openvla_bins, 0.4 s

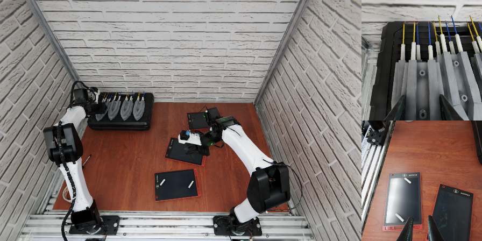R 32 134 795, -70 49 52, -7 -77 63, 17. L -470 -78 1072, 8 -11 99, 100 1 -8, 42. Camera 910, 1 -63 -78

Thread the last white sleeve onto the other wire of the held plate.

131 128 128 128 128 128 47 128 131 131 128 128 128 0
